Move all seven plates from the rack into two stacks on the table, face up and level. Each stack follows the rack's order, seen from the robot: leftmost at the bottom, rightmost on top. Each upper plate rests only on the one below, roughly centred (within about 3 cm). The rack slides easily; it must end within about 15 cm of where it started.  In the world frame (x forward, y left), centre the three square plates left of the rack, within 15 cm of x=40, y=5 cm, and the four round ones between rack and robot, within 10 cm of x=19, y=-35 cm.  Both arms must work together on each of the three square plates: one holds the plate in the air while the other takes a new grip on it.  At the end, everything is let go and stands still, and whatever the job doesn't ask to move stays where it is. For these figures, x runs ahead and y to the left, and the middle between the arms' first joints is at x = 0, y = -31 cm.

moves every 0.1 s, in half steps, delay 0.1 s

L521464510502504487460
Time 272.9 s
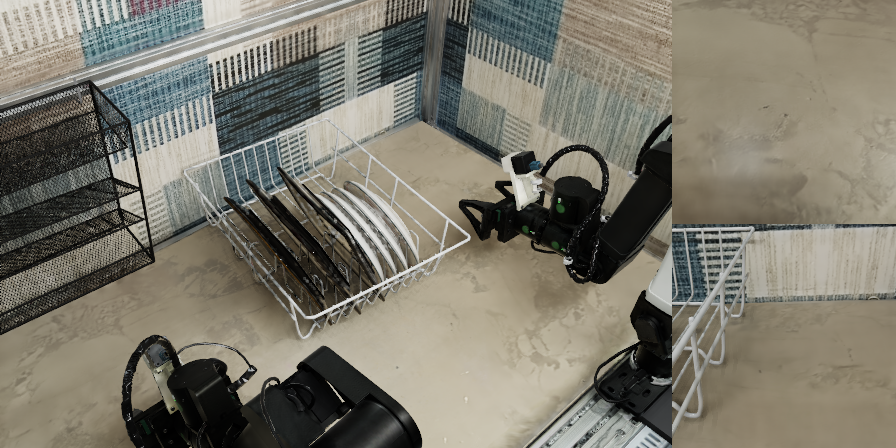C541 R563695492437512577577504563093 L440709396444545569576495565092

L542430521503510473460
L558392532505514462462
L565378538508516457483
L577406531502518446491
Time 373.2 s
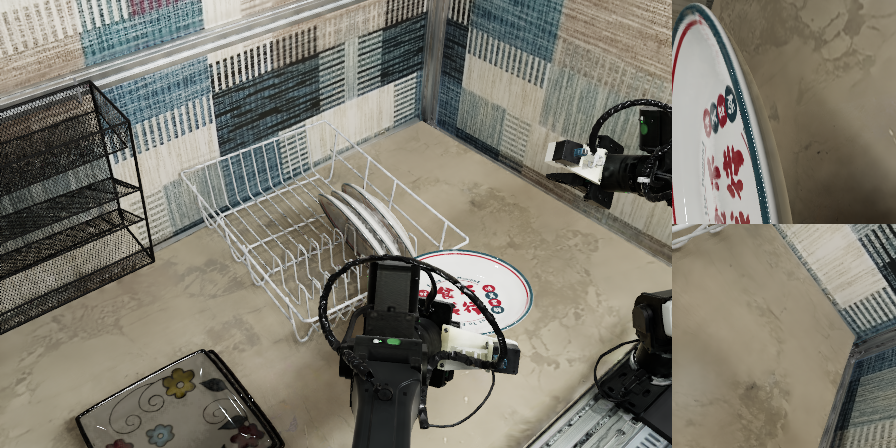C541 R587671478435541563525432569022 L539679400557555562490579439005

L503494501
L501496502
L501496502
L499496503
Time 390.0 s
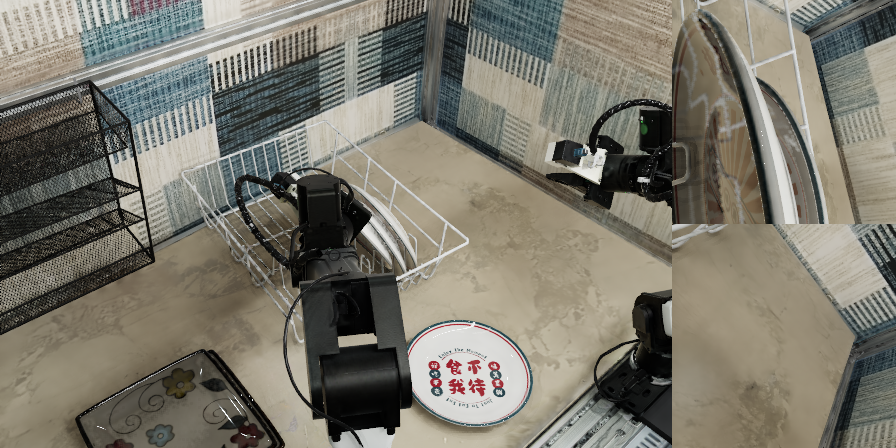C541 R587671478435541563525432569022 L504680463521535591555419518006

L488350483532504499495
L487354494537502501495
L467328480533500503495
L468334482533498503495
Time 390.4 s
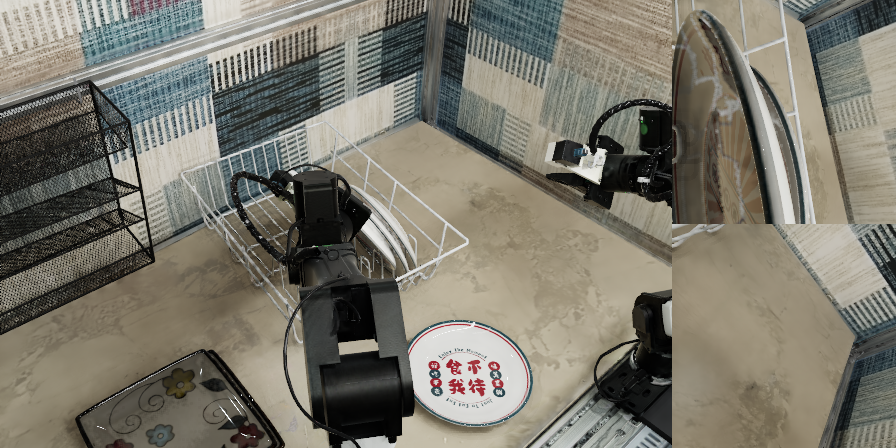C541 R587671478435541563525432569022 L504676460524536590554418518006

L470338483533498503495
L472354489534496505495
L460338472524496508495
L465348474524498508495
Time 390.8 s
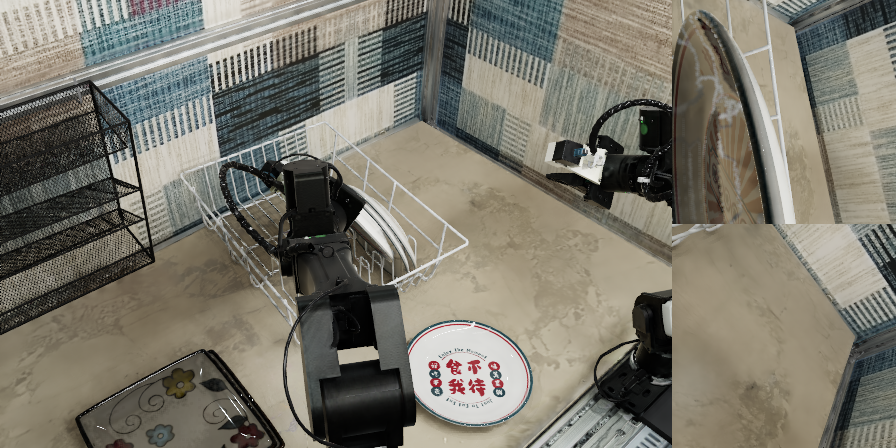C541 R587671478435541563525432569022 L502670458525536590553417518006

L468354476527498509495
L457334458524498513495
L471350468523500511495
L482356475525502510495
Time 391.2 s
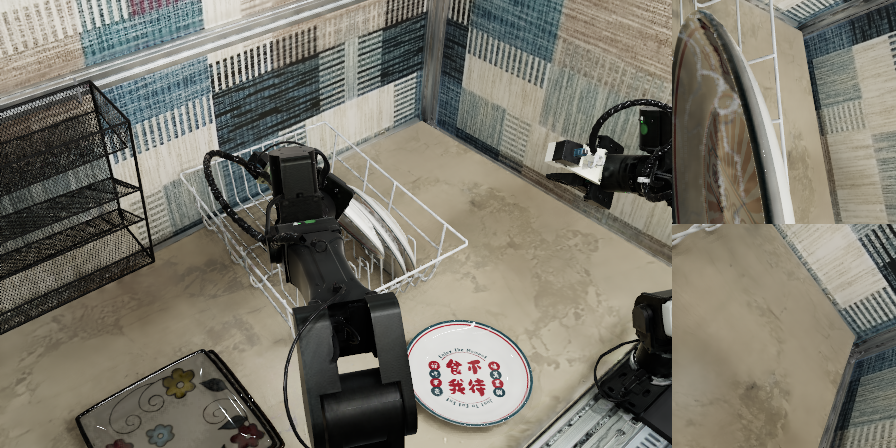C541 R587671478435541563525432569022 L496663454522541589552418524006

L489346457531510521495
L495362463531512521495
L490348444532518529495
L489354457535514526495
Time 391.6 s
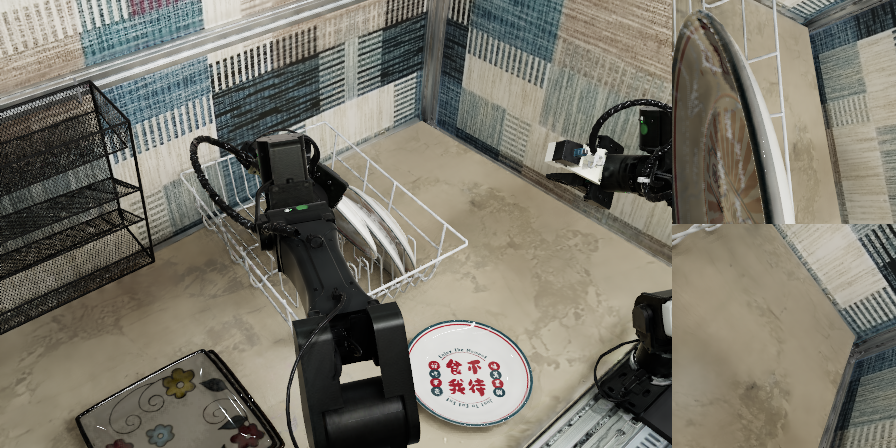C541 R587671478435541563525432569022 L495658450523543587557421523006

L500362453540520534495
L514372452545526541495
L526386450548534549495
L529402447549536552495
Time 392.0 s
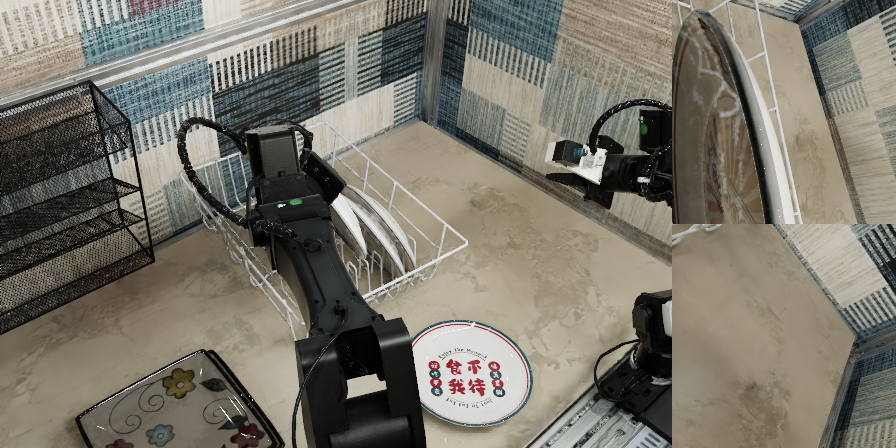C541 R587671478435541563525432569022 L496651445527540588568428512006

L528414447550536554495
L526418450550536554495
L525412452552536555495
L525406452555538557495
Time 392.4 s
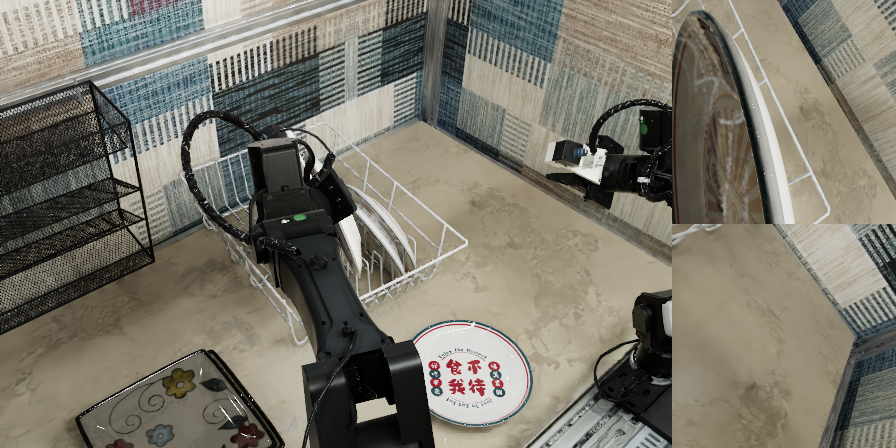C541 R587671478435541563525432569022 L500652438533539586580439497006

L529406451557538558495
L531410450557538558495
L532418448555538557495
L531422450553538557495
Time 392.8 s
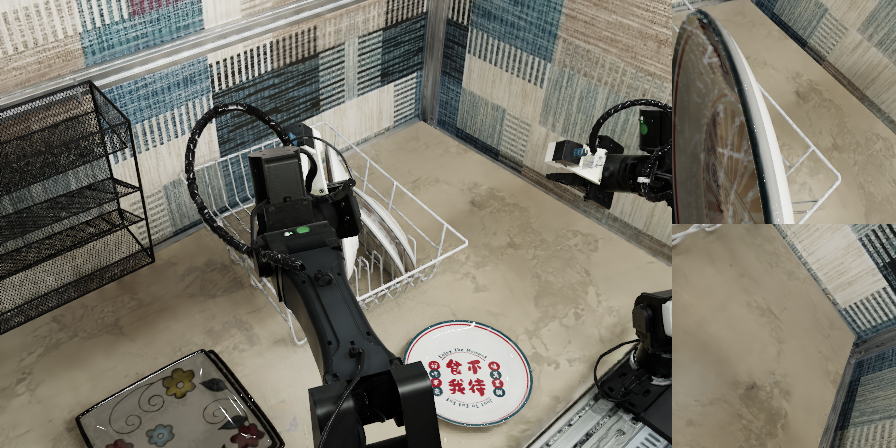C541 R587671478435541563525432569022 L503650433540536584588459476006

L533430450552538555495
L535436449550540556495
L537444448550540556495
L538446448550540554495
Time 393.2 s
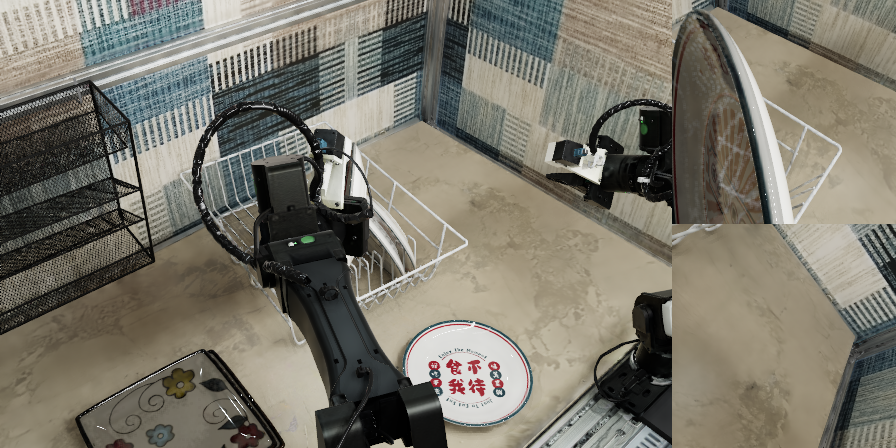C541 R587671478435541563525432569022 L508650426547536581588485456006

L540454447550540554495
L543456448550540554495
L546462451550540554495
L551466452550542554495
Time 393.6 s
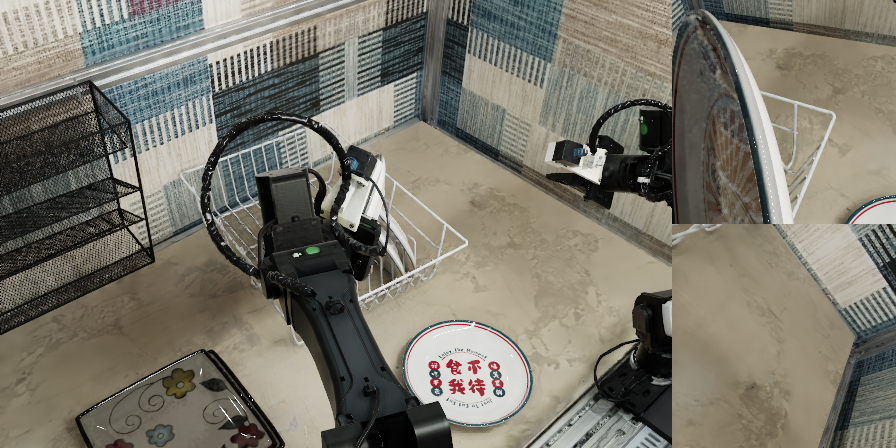C541 R587671478435541563525432569022 L512652420551538577581509442006

L551472452549542552495
L549476454549542552495
L550484456549542552495
L549490459549540552495
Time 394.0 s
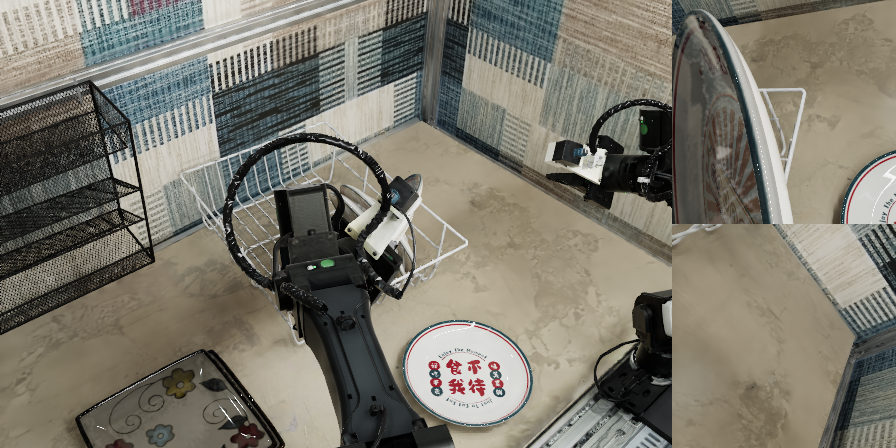C541 R587671478435541563525432569022 L519657414556542571564531430006

L548498463549540552495
L545502466549536552495
L543506472550536550495
L542508474550534550495
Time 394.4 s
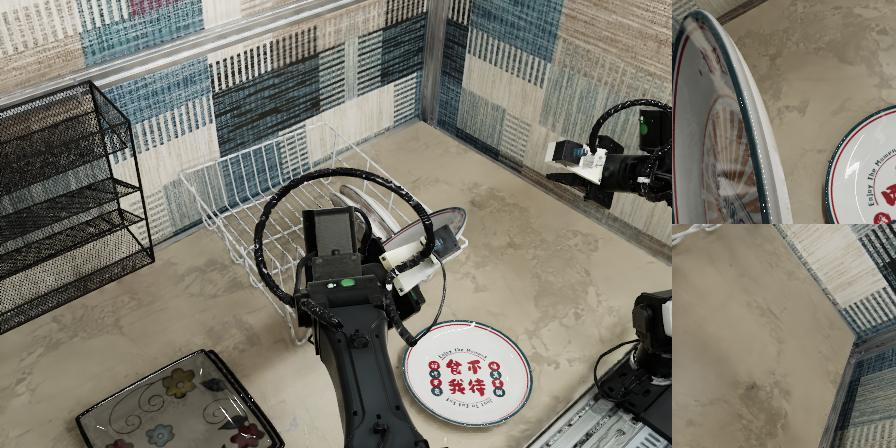C541 R587671478435541563525432569022 L528666408560549563541550423006

L541506479552534549495
L541502483555534550495
L539502490556532548495
L533498497556530543495
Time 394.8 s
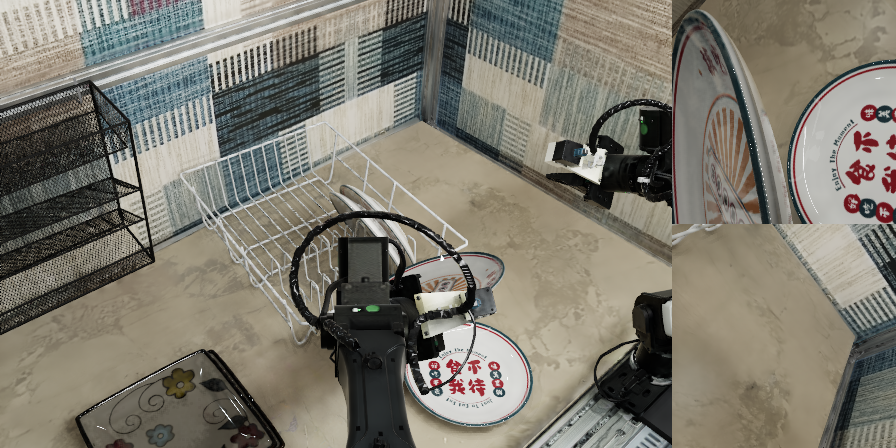C541 R587671478435541563525432569022 L536677401560557556513562423006

L521484505552524532495
L516478513548518525495
L511470519547514519495
L513466519544512516495
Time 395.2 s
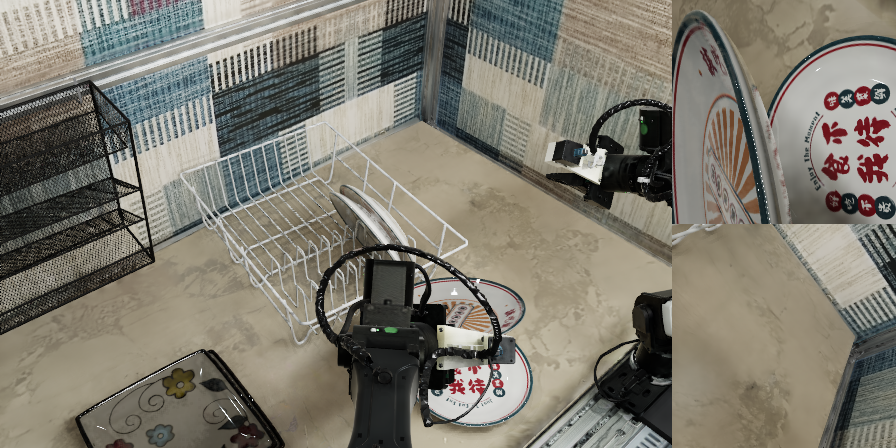C541 R587671478435541563525432569022 L540685398557562554495568427006

L513464519540510511495
L510456522539510507495
L511454524538508505495
L509454524537508503495
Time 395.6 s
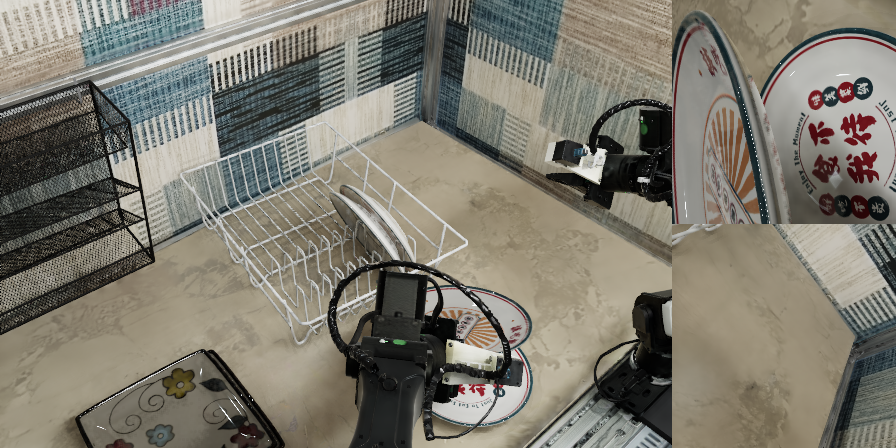C541 R587671478435541563525432569022 L541689397556563554487570430006

L510456522536508504495
L510456522535508502495
L510452522534506500495
L509448524533506498495
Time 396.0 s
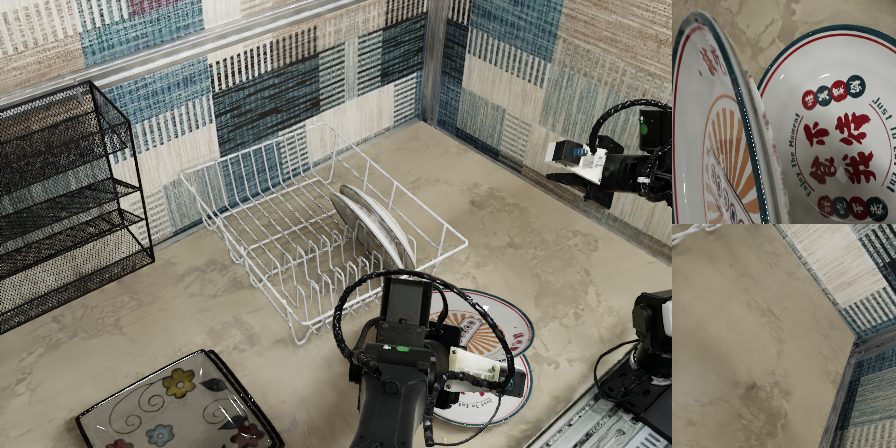C541 R587671478435541563525432569022 L542691396555564553483571432006

L507444525531504497495
L505440526531504497495
L505440526531502497495
L505440526530504495495
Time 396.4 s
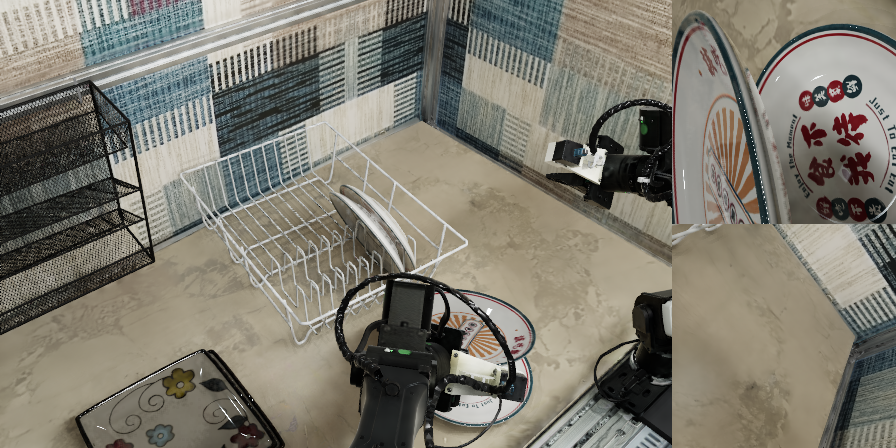C541 R587671478435541563525432569022 L542692396555564554482572433006

L505440526530504495495
L504442524528502494495
L505452519524502496495
L505466515516502496495
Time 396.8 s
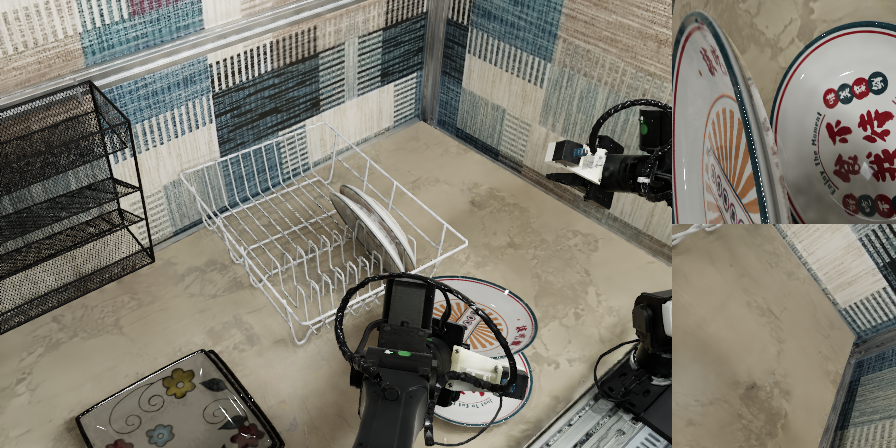C541 R587671478435541563525432569022 L543687398556559559482578440006

L504480511509502497495
L504490505
L503494503
L503496501
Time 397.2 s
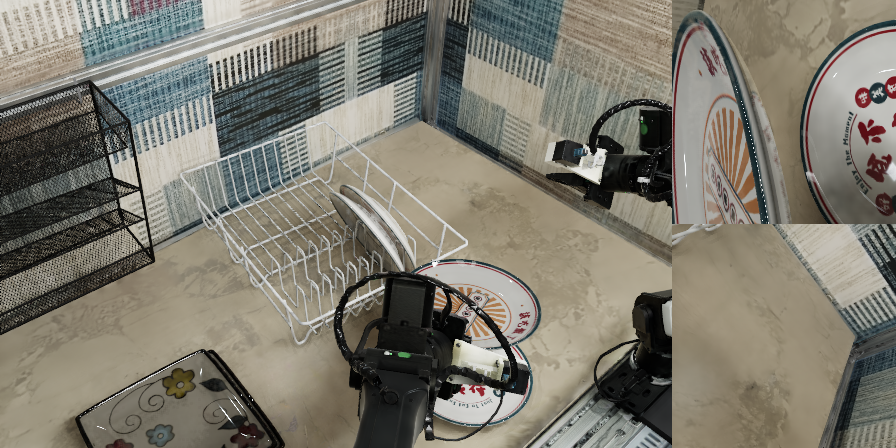C541 R587671478435541563525432569022 L543685399556556561482580443006

hold
hold
hold
hold
